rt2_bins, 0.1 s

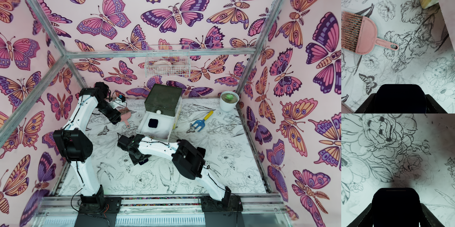R 230 114 54, 19 8 -98, 50 -87 3, 58. L 431 268 182, 19 -17 -97, -67 -74 0, 59. Camera -126 -66 895, 63 1 -78, -1 -100 -2

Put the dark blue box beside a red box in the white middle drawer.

0 130 121 136 130 127 132 106 127 125 129 128 128 134 105
